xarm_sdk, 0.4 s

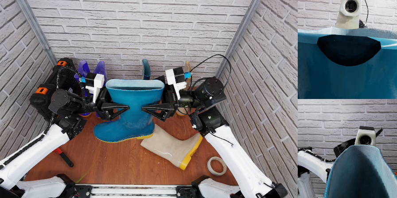R 191 -44 515, -7 99 14, 100 7 3, 89. L 202 17 484, -4 -96 28, -99 6 8, 64. Camera -111 -42 868, 64 -3 -77, 0 -100 4
right.set_servo_cartesian([191.2, -44.1, 515.0, 11.1, -81.6, -97.0])
right.set_gripper_position(802)
left.set_servo_cartesian([202.1, 16.8, 484.4, 16.6, -73.2, 70.3])
left.set_gripper_position(583)

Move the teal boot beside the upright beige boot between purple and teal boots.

right.set_servo_cartesian([194.6, -45.3, 508.6, 0.1, -82.5, -86.0])
right.set_gripper_position(815)
left.set_servo_cartesian([199.0, 19.3, 490.3, 12.1, -72.3, 74.9])
left.set_gripper_position(213)
